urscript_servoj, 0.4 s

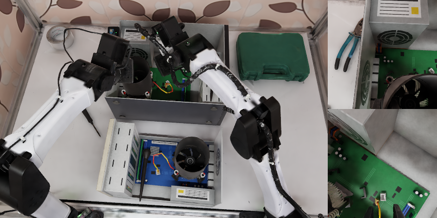R joints 34 137 132 -55 2 3, 489 12 125, 43 26 -87, 50 -87 -1, 20. L joints -26 99 86 -41 -15 -18, 434 150 189, 63 -2 -78, -3 -100 0, 9. Camera -3 1 857, 41 2 -91, 0 -100 -2
servoj([0.5865, 2.3956, 2.3114, -0.9677, 0.0306, 0.0600]) # right
rq_move(200) # right
servoj([-0.4527, 1.7324, 1.5055, -0.7188, -0.2580, -0.3205]) # left
rq_move(231) # left

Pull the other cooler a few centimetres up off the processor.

servoj([0.5711, 2.2469, 2.4128, -1.1246, -0.0030, 0.0094]) # right
servoj([-0.4541, 1.7301, 1.5169, -0.7306, -0.2587, -0.3201]) # left
rq_move(255) # left
